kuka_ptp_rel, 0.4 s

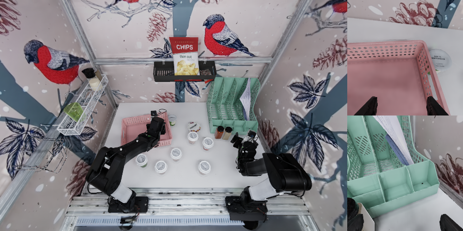R joints -1 88 11 65 23 9, 348 -372 118, 90 -38 -21, -41 -91 -9, 85. L joints -26 89 51 3 -24 -19, 418 176 155, 84 5 -54, 8 -100 3, 55. Camera -123 64 878, 65 1 -76, 0 -100 -1

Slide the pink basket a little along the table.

L: PTP_REL {A1 -6.97, A2 17.19, A3 25.89, A4 -21.90, A5 0.48, A6 -12.13}
L: GRIP(42.2)
